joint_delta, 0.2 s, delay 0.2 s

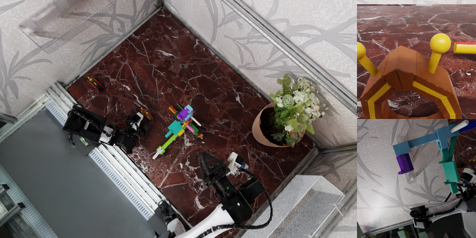R joints -10 84 87 -88 -82 19, 269 -182 356, 19 97 -14, -27 -9 -96, 46. L joints -64 108 12 59 -66 -34, 245 147 31, 96 10 -26, 10 -99 -1, 67. Camera 179 -152 1166, 15 15 -98, 71 -70 0

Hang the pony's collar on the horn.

R500500500500500500499 L506496503494508501459
